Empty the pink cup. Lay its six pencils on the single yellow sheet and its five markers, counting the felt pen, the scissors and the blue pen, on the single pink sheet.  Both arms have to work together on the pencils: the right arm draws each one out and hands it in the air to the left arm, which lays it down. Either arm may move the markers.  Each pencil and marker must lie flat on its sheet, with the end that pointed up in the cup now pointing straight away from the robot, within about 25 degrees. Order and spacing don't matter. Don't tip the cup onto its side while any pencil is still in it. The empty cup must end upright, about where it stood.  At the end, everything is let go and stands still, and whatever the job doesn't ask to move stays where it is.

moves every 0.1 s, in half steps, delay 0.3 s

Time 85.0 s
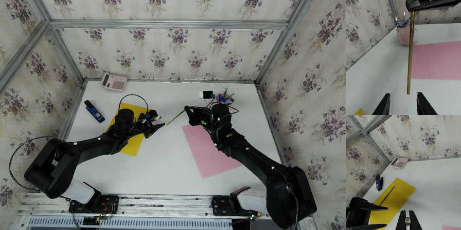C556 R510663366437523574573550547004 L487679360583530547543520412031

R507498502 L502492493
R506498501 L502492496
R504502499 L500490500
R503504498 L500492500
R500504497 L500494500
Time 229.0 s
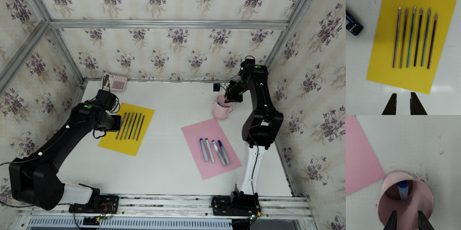C556 R567685397471593523511480597025 L432683354502594535600499498015

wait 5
R494508502501500502506
R490520503501498504506
R485534506501498504495
R483540508501498504492
R482544513502498503495
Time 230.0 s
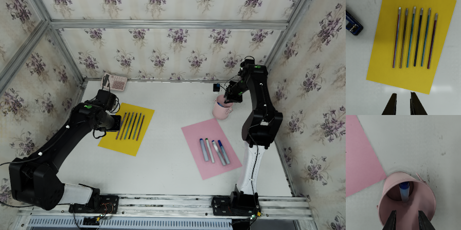C556 R567685396470593522511481598027 L432683354502594535600499498015

R482546519
R485544516
R486542515
R491536512
R494528509
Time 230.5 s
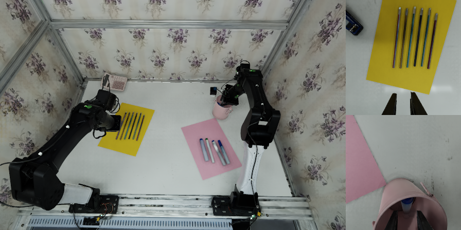C556 R563692397468592521509481598023 L432683354502594535600499498015

R498524504
R498524501
R499524498
R499522498
R499522498
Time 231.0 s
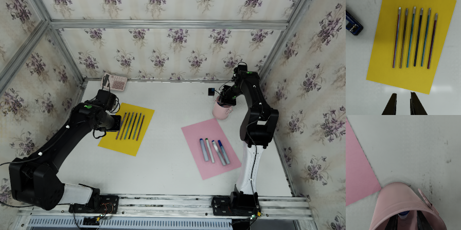C556 R562695399468592523508479597023 L432683354502594535600499498015

R499520498
R499512498
R499504498
hold
hold
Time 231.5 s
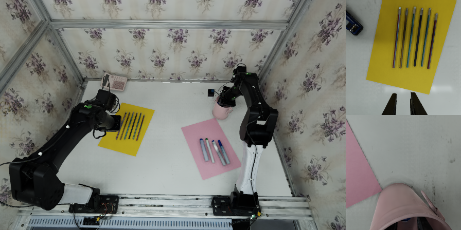C556 R562697399468592522509480598023 L432683354502594535600499498015

hold
hold
R499498498500500500477
R499496498500500500477
R499496498500500500487
R502496499499500498488
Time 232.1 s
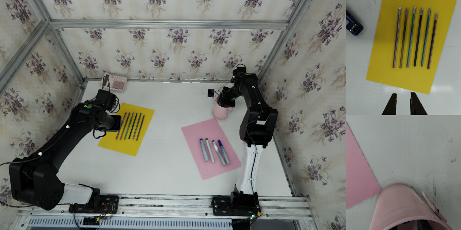C556 R562698399468592522510480598018 L432683354502594535600499498015

R500496500500500500488
R500496500
R500496500
R500496500
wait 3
R501496502
hold
R501496502
hold
R501480502502500499507
R498466501
R500450503
R498448501
R500456497
R500466493
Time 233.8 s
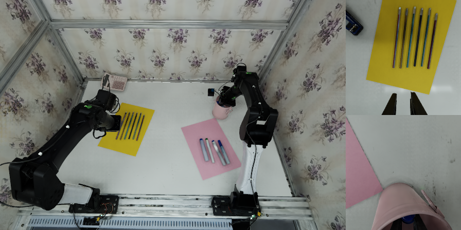C556 R562695399468592522510480598013 L432683354502594535600499498015

R493468490
R483468488494502499500
R461456482499504498500
R443446478500506497500
R444432489506526495500
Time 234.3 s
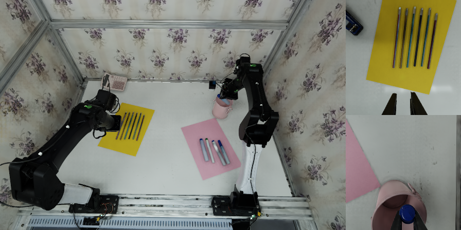C556 R561683400468591525509476597013 L432683354502594535600499498015

R454416502512546493500
R479414508515568494500
R498424514515582494500
R508446504506586495500
R510466490497586500500
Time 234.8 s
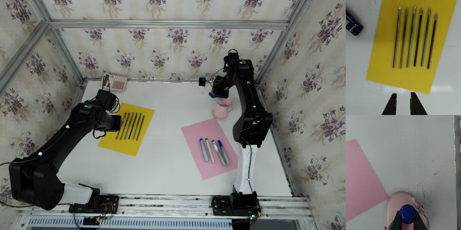C556 R548675397470592526517479596013 L432683354502594535600499498015

R504488472487584500500
R502496453480582500500
R493524418468580494500
R487548390456580491500
R483568370448578487500
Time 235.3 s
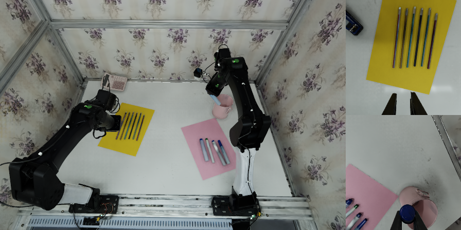C556 R544669395486593533557481580013 L432683354502594535600499498015

R482574369446576485500
R483578368445574484500
R482578369445572484500
R478576374448568484500
R474578379449566486500
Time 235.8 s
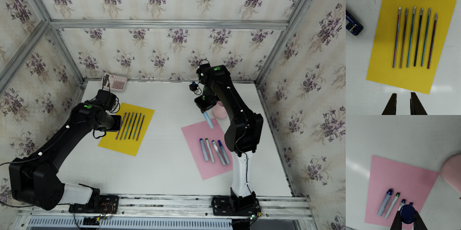C556 R536683372499600502585500552013 L432683354502594535600499498015

R481578414460550487500
R488578447469536488500
R497584482480522490500
R501598494482512489500
R506582498507506492500
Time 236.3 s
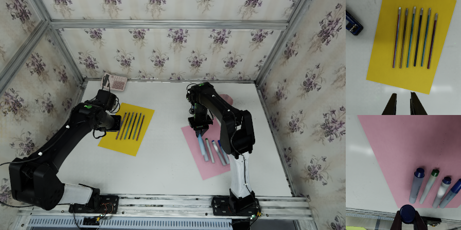C556 R531699349503594467598503518013 L432683354502594535600499498015

R507556500533502498500
R507526502536500501500
R499498526535500504500
R497496542527500502500
R504506529516500498500
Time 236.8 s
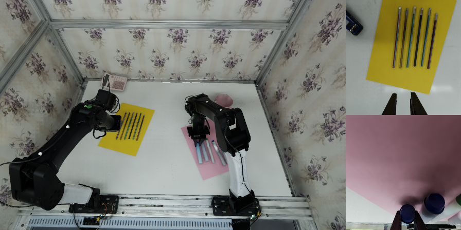C556 R531714343504592461599500511013 L432683354502594535600499498015

R508506524512500496500
R507506522512498496500
R508506521512498496500
R507506520510498497500
R506504515508498497500
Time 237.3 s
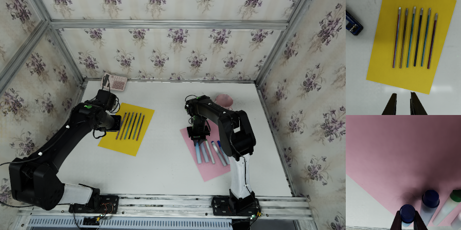C556 R529713345501595468599502510013 L432683354502594535600499498015

R504502509506498498500
R504500505
hold
hold
R501496494
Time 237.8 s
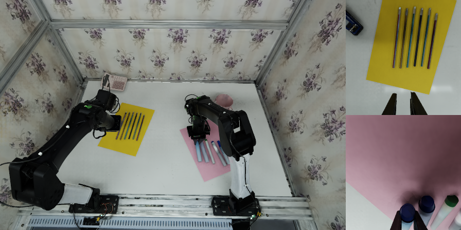C556 R530714347503596473599500511013 L432683354502594535600499498015

R501496494
R500496493
R500496493
R500496493
R499498496
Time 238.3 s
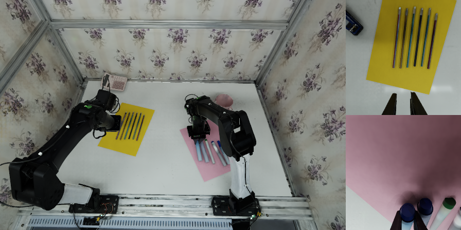C556 R530714348504597474599499511013 L432683354502594535600499498015

R499498496
R499498496498500501514
R499498496498500501512
R498496494497500500507
R500494493
R501476492
R502458493
R501430494
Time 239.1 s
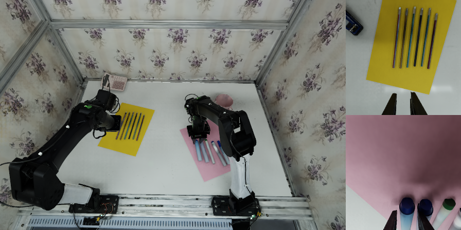C556 R530714349503597475599500511025 L432683354502594535600499498015

R500408497
R514388482510504500500
R530378463518506501500
R553394438532510499500
R568418424540514497500
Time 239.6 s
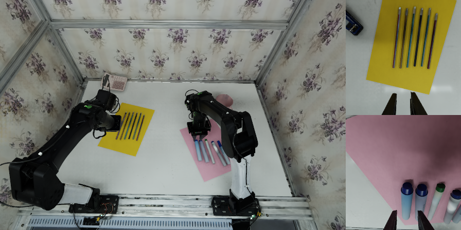C556 R530705349502597477599500511025 L432683354502594535600499498015

R580452417550516497500
R583470430562520499500
R584474439568520501500
R583468450574522502500
R554476482553518500500
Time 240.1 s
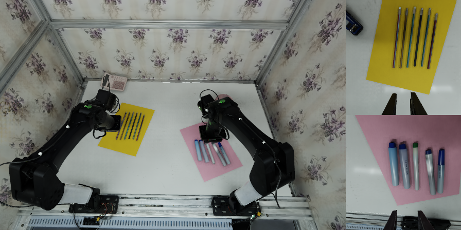C556 R541686333500600501600500508025 L432683354502594535600499498015

R526486508532512499500
R506496528510508497500
R500508527503508498500
R498506521502506499500
R499502518504506499500
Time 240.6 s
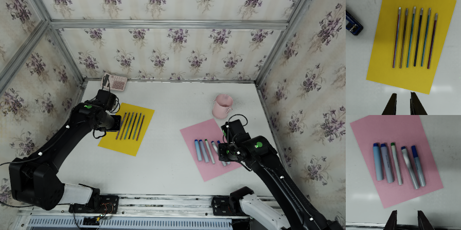C556 R553681321499593536600501501025 L432683354502594535600499498015

R499502516
R500500510
R499500506
hold
hold
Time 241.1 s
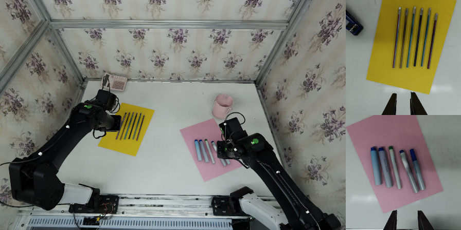C556 R553682324501593537600499498025 L432683354502594535600499498015

hold
hold
hold
hold
hold
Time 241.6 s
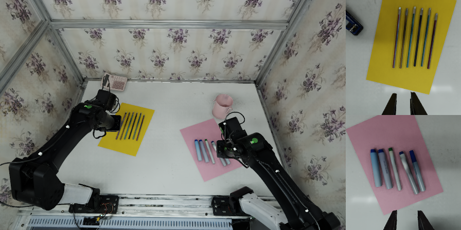C556 R553682324502593537600499497025 L432683354502594535600499498015

hold
hold
hold
hold
hold
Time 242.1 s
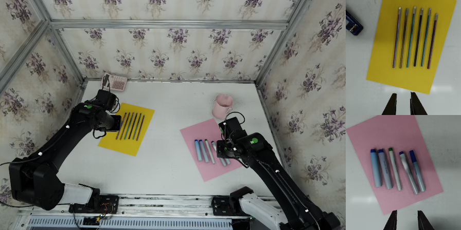C556 R553682324502593537600499497025 L432683354502594535600499498015

hold
hold
hold
hold
hold
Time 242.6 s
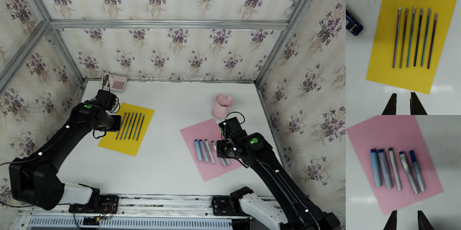C556 R553682324502593537600499497025 L432683354502594535600499498015

done
